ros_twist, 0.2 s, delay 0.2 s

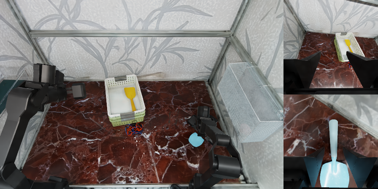R 314 -421 23, 31 -39 -86, -79 -62 -1, 50. L 336 247 357, 71 -8 -70, 2 -99 13, 71. Camera -122 -55 887, 64 0 -77, -1 -100 0

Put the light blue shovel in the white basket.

right_twist: {linear: {x: 0.000, y: 0.004, z: 0.001}, angular: {x: 0.00, y: 0.00, z: 0.00}}
right_gripper: {position: 0.000}
left_twist: {linear: {x: 0.000, y: 0.000, z: 0.000}, angular: {x: 0.00, y: 0.00, z: 0.00}}
left_gripper: {position: 0.070}
